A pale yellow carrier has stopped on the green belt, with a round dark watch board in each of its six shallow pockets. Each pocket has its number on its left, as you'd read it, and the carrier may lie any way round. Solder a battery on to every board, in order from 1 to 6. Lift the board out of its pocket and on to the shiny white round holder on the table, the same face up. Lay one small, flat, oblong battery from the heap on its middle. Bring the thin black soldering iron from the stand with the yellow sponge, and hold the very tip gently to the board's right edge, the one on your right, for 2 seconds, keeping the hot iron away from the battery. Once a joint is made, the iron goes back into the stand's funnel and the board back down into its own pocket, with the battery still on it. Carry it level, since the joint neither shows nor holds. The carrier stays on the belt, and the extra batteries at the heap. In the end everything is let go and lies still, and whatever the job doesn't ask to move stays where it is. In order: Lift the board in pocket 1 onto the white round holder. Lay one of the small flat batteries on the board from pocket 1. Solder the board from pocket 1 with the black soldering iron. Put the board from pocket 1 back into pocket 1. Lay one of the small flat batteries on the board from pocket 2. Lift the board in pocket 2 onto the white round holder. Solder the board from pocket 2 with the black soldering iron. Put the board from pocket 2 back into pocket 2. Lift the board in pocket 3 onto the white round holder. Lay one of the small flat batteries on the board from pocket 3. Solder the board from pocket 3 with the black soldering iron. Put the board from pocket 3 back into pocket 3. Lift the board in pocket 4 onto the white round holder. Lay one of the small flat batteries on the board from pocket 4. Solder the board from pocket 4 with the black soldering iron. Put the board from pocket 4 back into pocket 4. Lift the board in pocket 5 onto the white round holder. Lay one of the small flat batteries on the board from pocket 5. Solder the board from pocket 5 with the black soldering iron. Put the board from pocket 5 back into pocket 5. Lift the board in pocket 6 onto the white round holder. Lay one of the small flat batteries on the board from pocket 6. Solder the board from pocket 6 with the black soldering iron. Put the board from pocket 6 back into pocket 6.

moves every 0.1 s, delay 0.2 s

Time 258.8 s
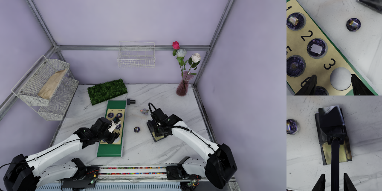C551 R528698337495596527598499520029 L455702337535584542576501435057

hold
hold
hold
R499500500500500500470
R499500500500500500470
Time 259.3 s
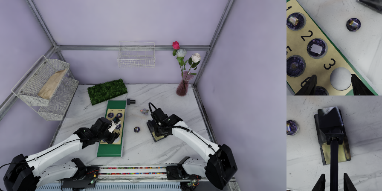C551 R528698337496596528598499520029 L455702337535584542576501435057

R499500500500500500488
R499500500500500500487
R499500500500500500487
R500498499
R500495498
R501492495
R501490494
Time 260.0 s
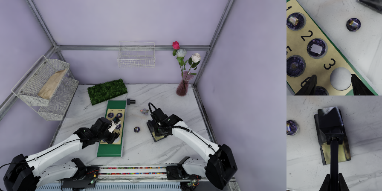C551 R528697337496596528598499520012 L455702337535584542576501435057

R502490493
R502490493
R502490493
R502490492
